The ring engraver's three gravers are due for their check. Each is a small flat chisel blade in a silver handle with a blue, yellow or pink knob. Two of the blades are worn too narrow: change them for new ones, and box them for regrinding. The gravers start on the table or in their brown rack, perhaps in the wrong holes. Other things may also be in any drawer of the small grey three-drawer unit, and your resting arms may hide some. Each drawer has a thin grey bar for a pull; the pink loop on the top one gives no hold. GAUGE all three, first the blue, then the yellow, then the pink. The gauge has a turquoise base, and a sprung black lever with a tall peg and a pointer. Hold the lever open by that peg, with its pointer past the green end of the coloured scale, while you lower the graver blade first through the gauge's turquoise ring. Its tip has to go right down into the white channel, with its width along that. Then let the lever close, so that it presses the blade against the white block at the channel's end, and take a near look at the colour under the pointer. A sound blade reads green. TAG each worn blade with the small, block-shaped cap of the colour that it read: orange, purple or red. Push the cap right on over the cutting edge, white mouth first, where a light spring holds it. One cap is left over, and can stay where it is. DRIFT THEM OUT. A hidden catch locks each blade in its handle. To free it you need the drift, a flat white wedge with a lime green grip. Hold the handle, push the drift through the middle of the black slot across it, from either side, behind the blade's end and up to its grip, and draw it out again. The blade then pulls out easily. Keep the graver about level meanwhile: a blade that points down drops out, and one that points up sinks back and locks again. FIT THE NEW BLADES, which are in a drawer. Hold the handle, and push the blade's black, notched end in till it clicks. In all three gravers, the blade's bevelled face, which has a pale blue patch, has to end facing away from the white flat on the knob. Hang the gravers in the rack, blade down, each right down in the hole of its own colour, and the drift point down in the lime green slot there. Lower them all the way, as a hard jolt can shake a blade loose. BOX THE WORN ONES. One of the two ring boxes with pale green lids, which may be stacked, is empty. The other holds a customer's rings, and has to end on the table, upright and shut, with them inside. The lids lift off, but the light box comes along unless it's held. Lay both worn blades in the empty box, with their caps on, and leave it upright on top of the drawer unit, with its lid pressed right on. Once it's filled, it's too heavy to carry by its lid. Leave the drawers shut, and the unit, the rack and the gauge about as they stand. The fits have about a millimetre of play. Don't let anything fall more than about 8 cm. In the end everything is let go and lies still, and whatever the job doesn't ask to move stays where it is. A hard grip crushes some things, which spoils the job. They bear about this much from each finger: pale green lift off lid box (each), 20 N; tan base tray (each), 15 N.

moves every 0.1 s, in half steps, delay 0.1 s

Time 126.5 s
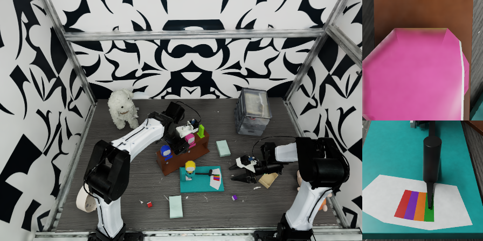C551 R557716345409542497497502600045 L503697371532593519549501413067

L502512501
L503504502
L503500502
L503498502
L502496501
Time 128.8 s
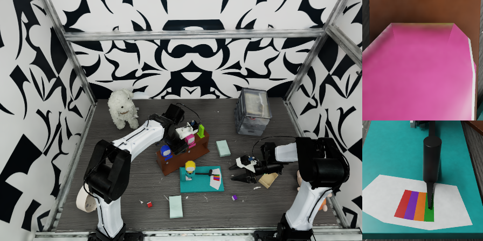C551 R557716345409542497497502600045 L503699371532593520550501413052

L501502498500500500495
L501502498500500500493
hold
L500502500500500500460
L501502498500500500460
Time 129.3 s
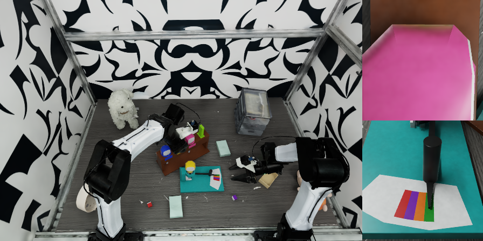C551 R557716345409542497497502600045 L503699371532593520550501413046

L501502498500500500460
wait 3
L501500498
L500500497
L500494497
L498490499
L497484498497500500490
L497480498
L497474500497504500490
L499470502500508500490
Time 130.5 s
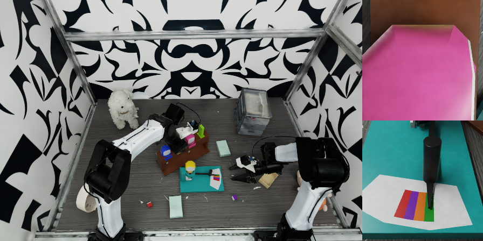C551 R557716345409542497497502600045 L503699371532593519550501413046

L500468510500516500490
L499466514501524498490
L500464526502532497490
L504466528504536495490
L508466532503538492490
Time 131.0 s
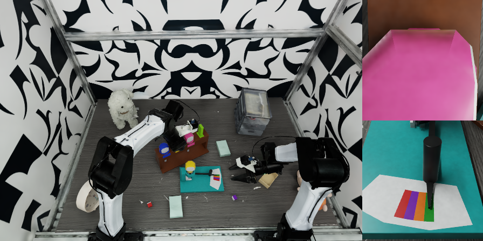C551 R557716345409542497497502600045 L501698374531594514543500410046

L510466533503540492490
L511466534505542491490
L513468533505544491490
L514468534504544488490
L516468535504544488490
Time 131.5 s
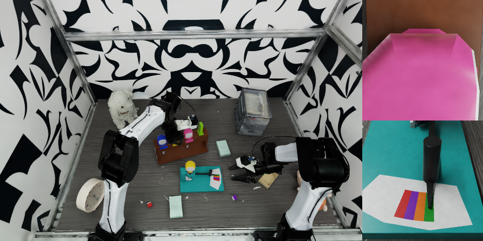C551 R557716345409542497497502600045 L500698381531595507525498403046

L519468538507540488490
L519470540509536485490
L521474529509526485490
L521476522508518483490
L520478513508514483490
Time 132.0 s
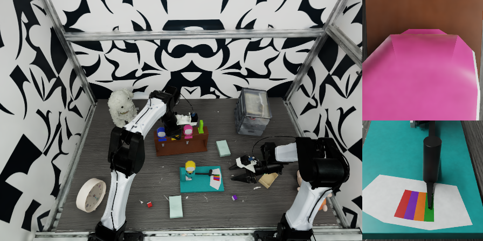C551 R557716345409542497497502600045 L500698387531595501510498400046

L521480512507512485490
L521480512507510485490
L521480512507510485490
L520480510507510485490
L520478510507510485490
L521480512507510485490
L520480510507510485490
L521480509507510485490
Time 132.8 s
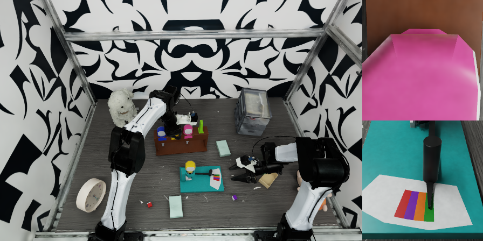C551 R557716345409542497497502600045 L500698388531595501508498400046

L519480508505508486490
L521480506505504486490
L519480505504504488490
L518480504504502488490
L518480504504502488490
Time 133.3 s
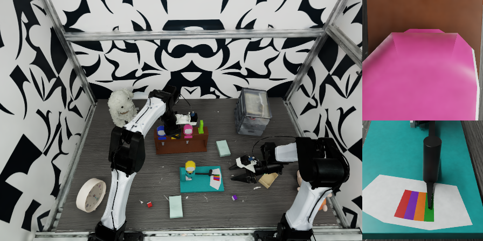C551 R557716345409542497497502600045 L500698389533594501505499400046

L517480501502500491490
L516482499502500494490
L516480499
L514480501500500497490
L516478502500500500490
L519476502
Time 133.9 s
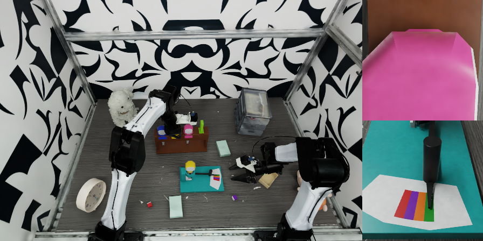C551 R557716345409542497497502600045 L501698389534594500504499400046

L516476499
L511474496502498504490
L505474494
L501476493
L498478493502496504490
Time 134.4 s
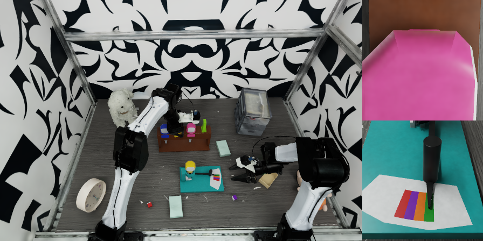C551 R557716345409542497497502600045 L503698391535594500503499400046

L498480493502496504490
L496482492502496504490
L495486494502496504490
L495488494502496504490
L493490492502496504490
L492492494502496504490
L491494493502496504490
L489496491502496504490
L489498491502496504490
L486500492501496506490
L486502492501496506490
L485502491499496507490
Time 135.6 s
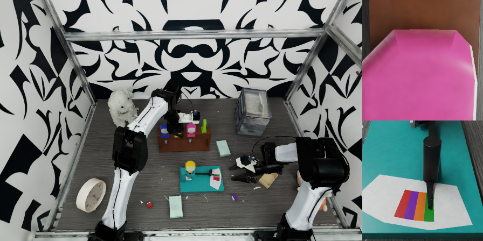C551 R557716345409542497497502600045 L503698391536593501503500400046

L485502491499496507490
L485502491499496507490
L485502491499496507490
L485502491499496507490
L485502491499496507490
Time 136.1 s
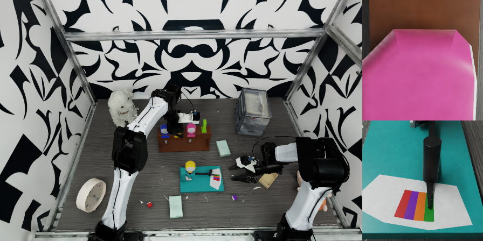C551 R557716345409542497497502600045 L503698391536593501503500400046

L485502491498496509490
L485502491497496508490
L483502492497496508490
L485502493497496508490
L486502492497496508490
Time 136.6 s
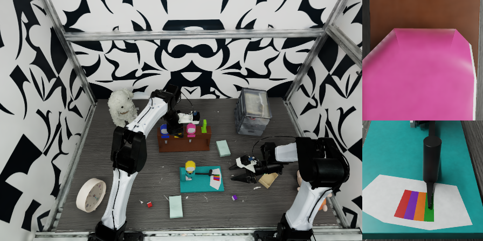C551 R557716345409542497497502600045 L503698390537593502503501400046

L487502490497496508490
L486504492497496508490
L486502492497496508490
L488502493497496508490
L489502494497498508490
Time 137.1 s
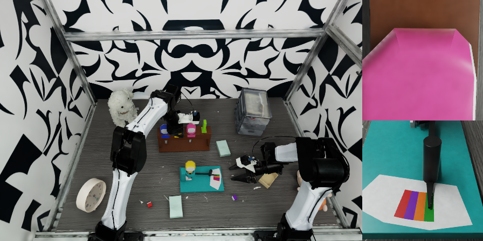C551 R557716345409542497497502600045 L503698390537593502503501400046

L488502496497498508490
L488502499499500507490
L490502497499500507490
L490502497499500507490
L488502499499500507490
L488504499499500507490
L490504497499500507490
L492504497
L491504498
L491504498
L491504498
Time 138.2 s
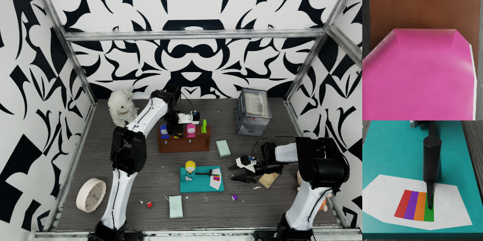C551 R557716345409542497497502600045 L503698390536593502504501400046

L492504497
L492504497
L494504498499500504509
L494504498
L496504499
